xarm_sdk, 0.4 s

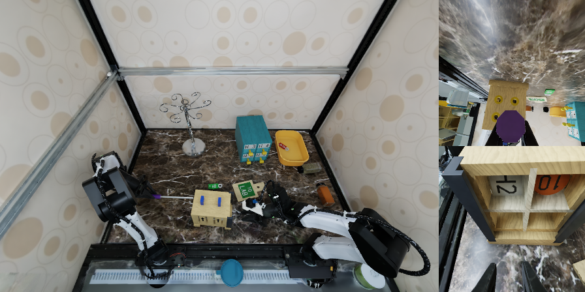R 144 -45 73, 0 85 -53, 100 -4 -6, 27. L 219 365 118, -12 -64 -76, 99 -6 -10, 17. Camera -137 68 883, 65 0 -76, 0 -100 1
right.set_servo_cartesian([144.2, -44.9, 73.4, -173.2, -57.8, 81.8])
right.set_gripper_position(249)
left.set_servo_cartesian([218.8, 365.5, 117.7, -172.5, 40.2, 91.4])
left.set_gripper_position(160)

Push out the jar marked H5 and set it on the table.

right.set_servo_cartesian([166.5, -2.7, 72.3, -178.1, -59.0, 83.2])
right.set_gripper_position(242)
left.set_servo_cartesian([218.7, 365.6, 117.7, -172.5, 40.1, 91.4])
left.set_gripper_position(0)
